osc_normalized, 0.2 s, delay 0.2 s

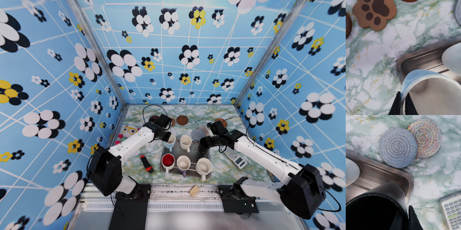R 275 -182 125, 38 6 -92, 22 -98 2, 7. L 312 126 130, 35 -16 -92, -45 -89 -1, 7. Camera -46 67 798, 64 1 -77, 0 -100 -1

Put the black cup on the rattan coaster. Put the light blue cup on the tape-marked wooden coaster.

[0.000, 0.001, -0.004, -0.010, 0.004, 0.000, 1.00, -0.001, -0.003, 0.002, 0.007, 0.001, 0.001, 1.00]
